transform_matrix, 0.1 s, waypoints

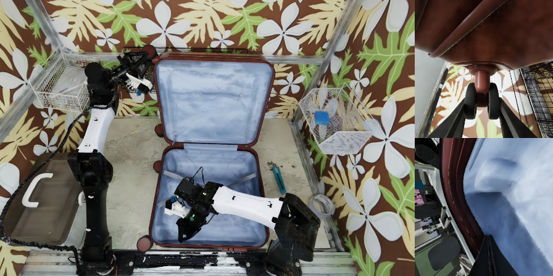R 62 27 116, -46 46 -76, 59 -48 -65, 0. L 600 168 474, 52 -81 28, 47 0 -88, 46. Camera -110 -55 899, 62 0 -79, 0 -100 1
right matrix: 0.663 0.590 -0.461 0.062 0.747 -0.481 0.458 0.027 0.048 -0.649 -0.760 0.116; gripper: 0.000
left matrix: -0.717 0.468 0.517 0.600 -0.586 -0.004 -0.810 0.168 -0.377 -0.884 0.277 0.474; gripper: 0.046

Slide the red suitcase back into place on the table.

right matrix: 0.654 0.574 -0.493 0.056 0.756 -0.483 0.442 0.024 0.016 -0.661 -0.750 0.114
left matrix: -0.684 0.504 0.527 0.594 -0.609 0.004 -0.793 0.174 -0.402 -0.863 0.304 0.488; gripper: 0.039
